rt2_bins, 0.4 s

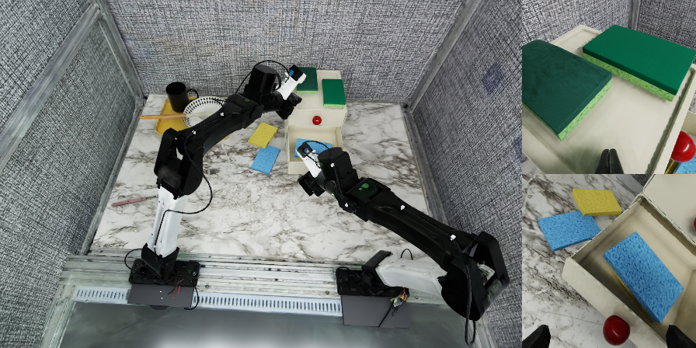R 289 -123 178, 74 28 -61, 57 -73 36, 83. L 510 -76 238, 54 -73 -42, -81 -59 -2, 0. Camera -200 6 900, 54 3 -84, 5 -100 0

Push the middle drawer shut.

0 118 126 102 166 114 85 23 128 128 128 128 127 128 255
